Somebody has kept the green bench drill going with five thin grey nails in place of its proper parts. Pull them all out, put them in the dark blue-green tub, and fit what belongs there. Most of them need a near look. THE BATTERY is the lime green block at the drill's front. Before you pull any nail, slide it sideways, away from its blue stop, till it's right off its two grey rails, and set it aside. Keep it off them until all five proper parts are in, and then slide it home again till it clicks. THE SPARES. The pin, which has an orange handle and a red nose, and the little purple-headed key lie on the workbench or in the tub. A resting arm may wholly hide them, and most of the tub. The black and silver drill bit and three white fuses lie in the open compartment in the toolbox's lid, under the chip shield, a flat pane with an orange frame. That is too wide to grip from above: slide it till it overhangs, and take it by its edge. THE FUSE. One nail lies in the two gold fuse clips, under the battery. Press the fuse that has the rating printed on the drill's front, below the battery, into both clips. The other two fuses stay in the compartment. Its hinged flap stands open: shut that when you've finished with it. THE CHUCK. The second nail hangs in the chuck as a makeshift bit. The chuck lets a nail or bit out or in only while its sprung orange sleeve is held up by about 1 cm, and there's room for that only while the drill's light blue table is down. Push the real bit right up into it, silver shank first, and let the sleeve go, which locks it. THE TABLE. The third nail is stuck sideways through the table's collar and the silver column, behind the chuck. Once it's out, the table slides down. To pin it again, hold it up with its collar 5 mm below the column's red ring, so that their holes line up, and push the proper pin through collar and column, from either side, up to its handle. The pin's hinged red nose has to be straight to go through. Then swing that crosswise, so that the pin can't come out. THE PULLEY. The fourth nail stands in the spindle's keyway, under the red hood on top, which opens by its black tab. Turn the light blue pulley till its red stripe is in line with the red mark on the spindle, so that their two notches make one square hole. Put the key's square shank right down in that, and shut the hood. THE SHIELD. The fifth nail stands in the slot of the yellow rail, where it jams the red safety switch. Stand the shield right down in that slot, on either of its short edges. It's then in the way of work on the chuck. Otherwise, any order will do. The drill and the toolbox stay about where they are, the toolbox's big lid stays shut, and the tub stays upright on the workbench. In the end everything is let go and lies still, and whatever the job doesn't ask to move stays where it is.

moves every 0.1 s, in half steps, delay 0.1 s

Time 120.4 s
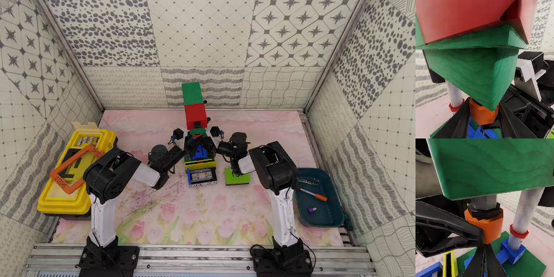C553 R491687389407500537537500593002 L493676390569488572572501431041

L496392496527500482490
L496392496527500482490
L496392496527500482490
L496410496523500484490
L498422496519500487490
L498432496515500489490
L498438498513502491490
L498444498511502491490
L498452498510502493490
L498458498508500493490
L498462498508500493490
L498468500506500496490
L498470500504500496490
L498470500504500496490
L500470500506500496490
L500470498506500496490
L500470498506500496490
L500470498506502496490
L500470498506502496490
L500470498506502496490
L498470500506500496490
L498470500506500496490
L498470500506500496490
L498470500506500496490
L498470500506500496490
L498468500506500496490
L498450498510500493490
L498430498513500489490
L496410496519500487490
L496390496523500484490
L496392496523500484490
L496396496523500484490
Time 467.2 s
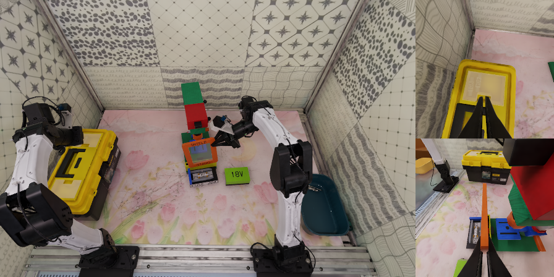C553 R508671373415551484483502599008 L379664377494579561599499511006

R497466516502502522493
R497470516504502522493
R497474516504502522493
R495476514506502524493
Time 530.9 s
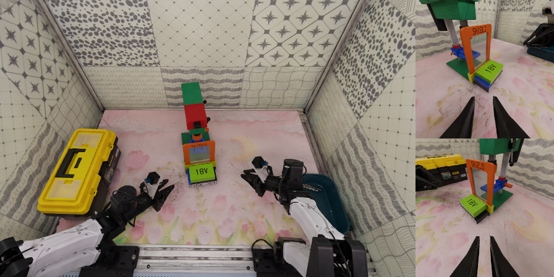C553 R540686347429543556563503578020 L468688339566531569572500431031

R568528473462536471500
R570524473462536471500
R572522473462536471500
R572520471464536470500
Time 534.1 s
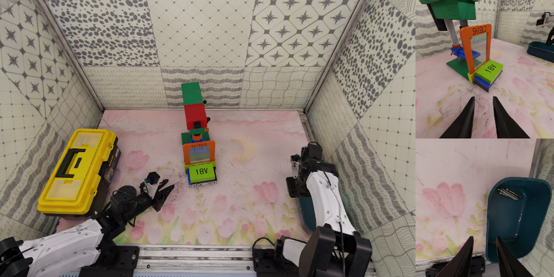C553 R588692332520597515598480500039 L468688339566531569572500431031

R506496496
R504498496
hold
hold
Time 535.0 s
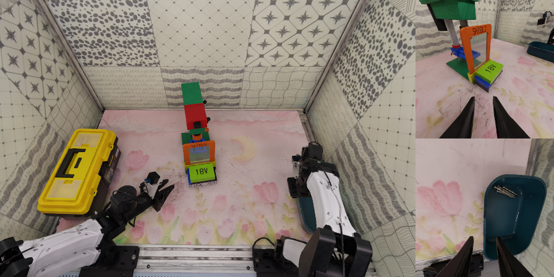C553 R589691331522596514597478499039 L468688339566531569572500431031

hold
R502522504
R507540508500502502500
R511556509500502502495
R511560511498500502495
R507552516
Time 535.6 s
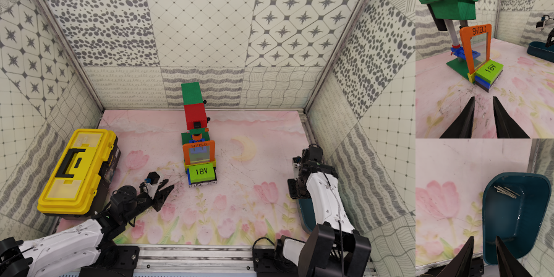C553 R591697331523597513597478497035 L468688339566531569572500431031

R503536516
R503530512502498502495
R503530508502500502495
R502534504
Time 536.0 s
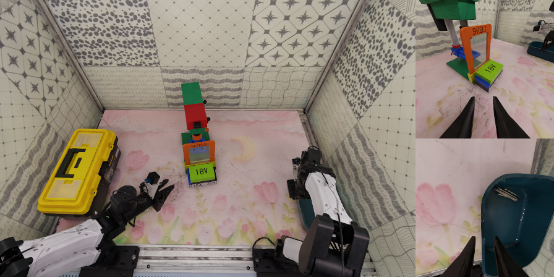C553 R592700333523596515597477496030 L468688339566531569572500431031

R500536504
R500534504
R500532504
R498528504
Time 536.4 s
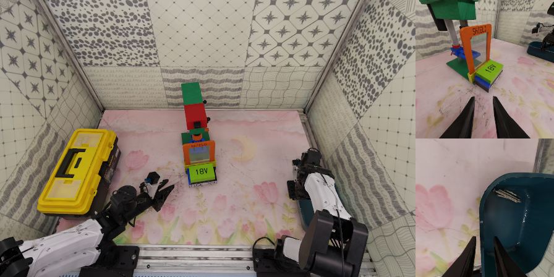C553 R593703334524596515597477496030 L468688339566531569572500431031

R498524502
R496520500
R496518496496498502495
R494518496496498504495
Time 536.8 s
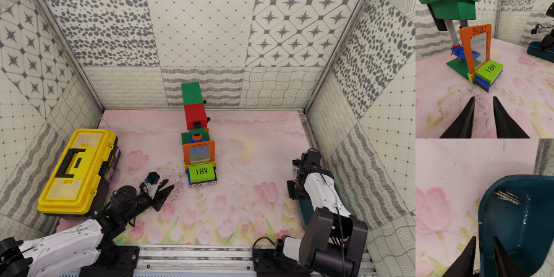C553 R593704334524596515597476496028 L468688339566531569572500431031

R494518494496498504492
R494518496496498504492
R494514496496498502492
R496508498498498502492
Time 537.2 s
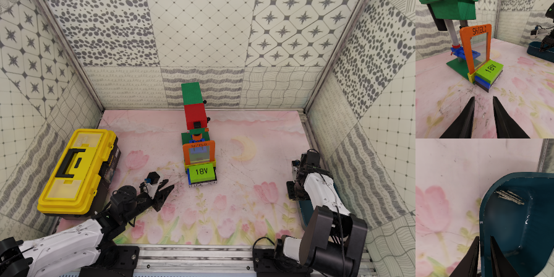C553 R593706334523596514597477496017 L468688339566531569572500431031

R498502500500498502492
R498500500500498500494
R500500500500500500495
R500500500500500500495
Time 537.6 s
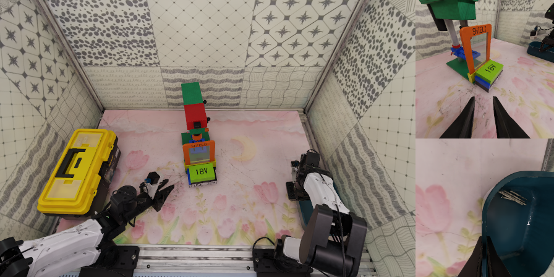C553 R593706334522597514598478497006 L468688339566531569572500431031

R500500500500500500495
R502500500500500500495
R502500500500500500495
R500500500500500500506
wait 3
R497500508500498498500
R493500519
R492500529500496498500
R490500535500494500500
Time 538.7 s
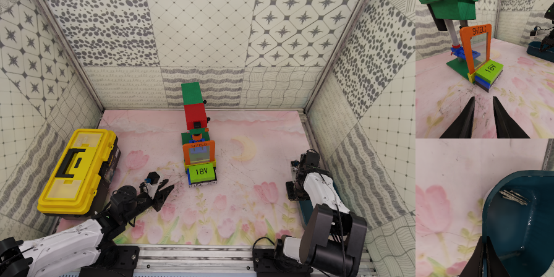C553 R593706335523596514597477498006 L468688339566531569572500431031

R489498537500494500500
R487498537500494502500
R488498527
R491498517
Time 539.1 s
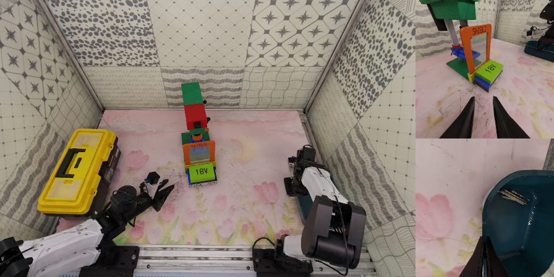C553 R592706340523596514597477501006 L468688339566531569572500431031

R493498509
R493498509
R493498509502500502515
R493498509502500502515
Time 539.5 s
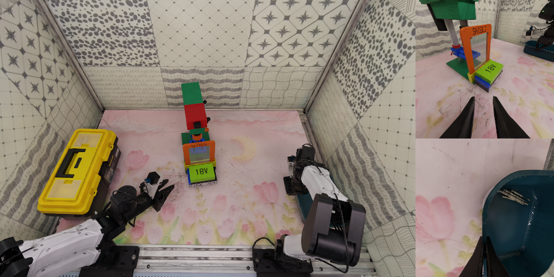C553 R592706340523596514597477501010 L468688339566531569572500431031

R493498509502500502509
R497496508
R500494506
R502494506
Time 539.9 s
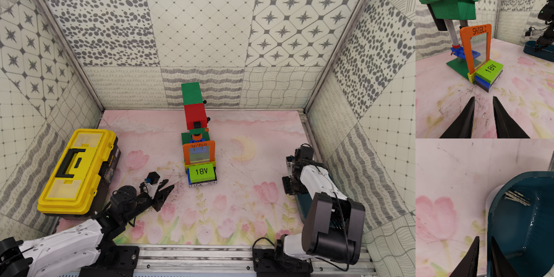C553 R591707340521597514598478501020 L468688339566531569572500431031

R502494506502500498520
R502496504502500500520
R502498502500500500511
hold
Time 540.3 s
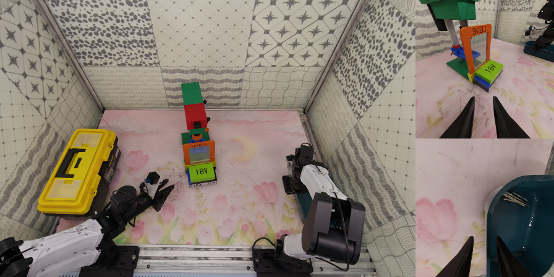C553 R591706341522597515598478501039 L468688339566531569572500431031

hold
hold
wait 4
R494472494
R487446491
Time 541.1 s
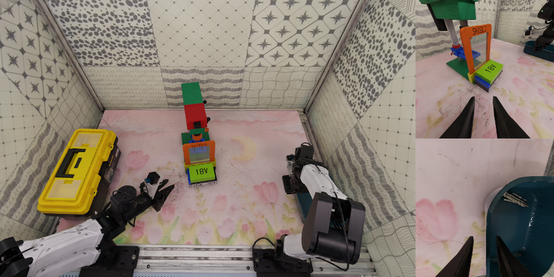C553 R591706341522597514598478501039 L468688339566531569572500431031

R483422485500500500507
R479410479500500498507
R478412469498502500508
R477416463494502500500
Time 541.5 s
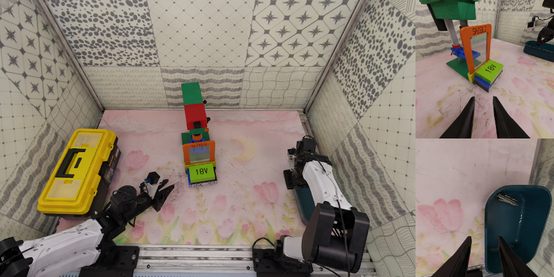C553 R588692342522596518597478502048 L468688339566531569572500431031

R486446465492504501500
R490474469492502501500
R496496472492502501500
R499500480494502498500
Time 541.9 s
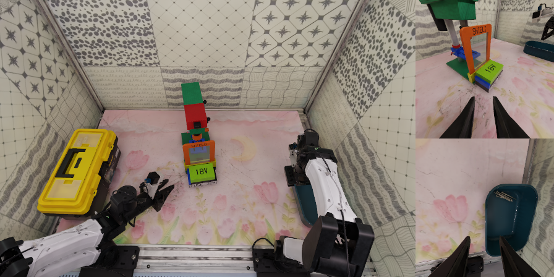C553 R587686340521596516598479502050 L468688339566531569572500431031

R499498486
R499498490
R499498492
R502498494
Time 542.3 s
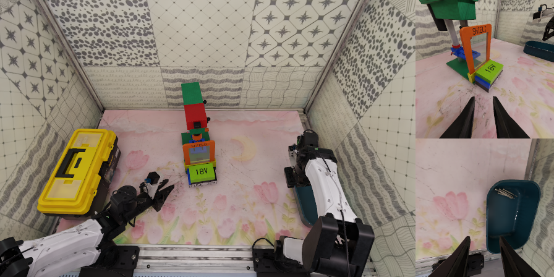C553 R586686338521597515598479502050 L468688339566531569572500431031

R502498496
R502502496
R500504498
hold
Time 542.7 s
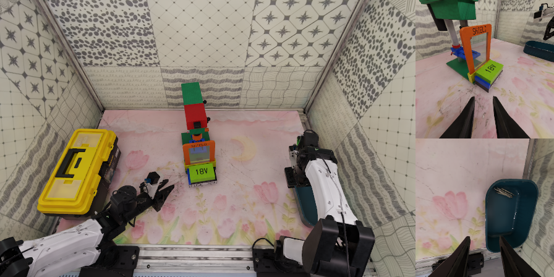C553 R587685338522596515597478501050 L468688339566531569572500431031

hold
hold
hold
hold
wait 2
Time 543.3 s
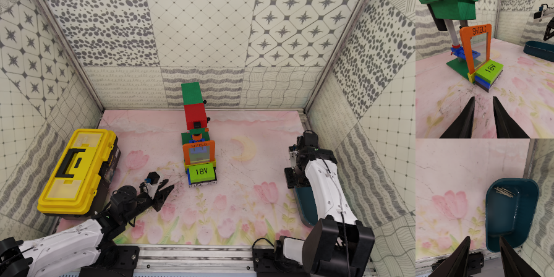C553 R586685338522597515597478501050 L468688339566531569572500431031

hold
hold
hold
hold
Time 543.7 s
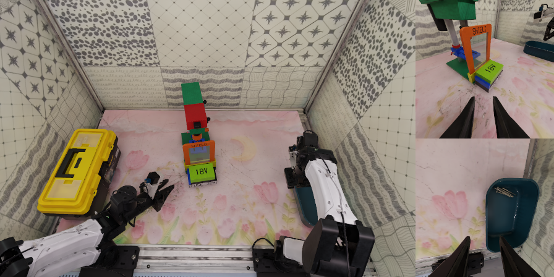C553 R586685338522597515597478501050 L468688339566531569572500431031

hold
hold
hold
hold
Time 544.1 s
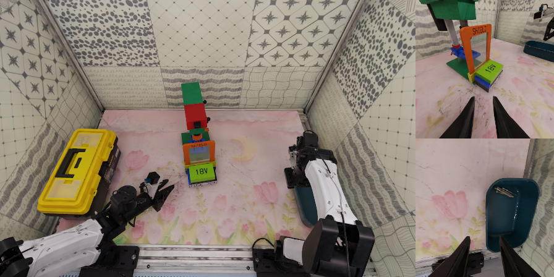C553 R586685338522597515597478501050 L468688339566531569572500431031

hold
hold
hold
hold
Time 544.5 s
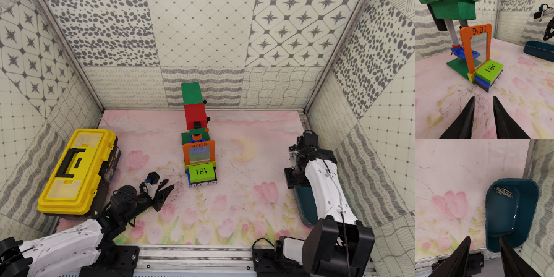C553 R586685338522596515597478501050 L468688339566531569572500431031

done
